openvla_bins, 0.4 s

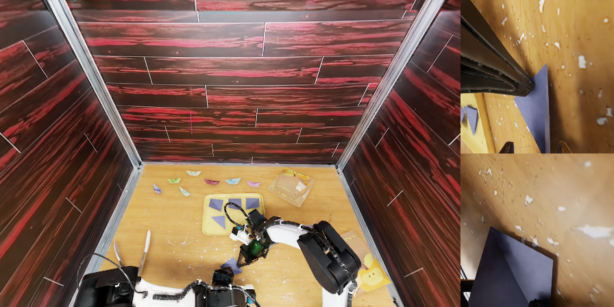R 36 433 797, -60 76 26, 58 19 79, 0. L -6 445 755, 29 -2 96, -13 99 6, 26. Camera 888, -1 -70 -71

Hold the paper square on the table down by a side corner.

128 132 130 124 129 127 0 128 128 128 128 128 128 76
